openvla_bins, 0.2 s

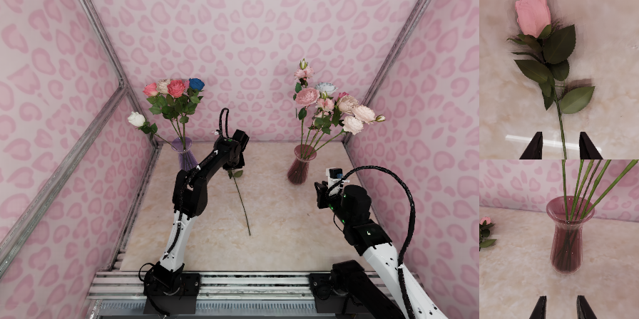R 307 95 753, -15 -46 87, 99 -14 10, 25. L -31 36 990, -1 34 94, 98 -16 7, 33. Camera 885, -2 -64 -77

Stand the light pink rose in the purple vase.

128 128 128 128 128 128 71 141 144 138 104 129 122 93
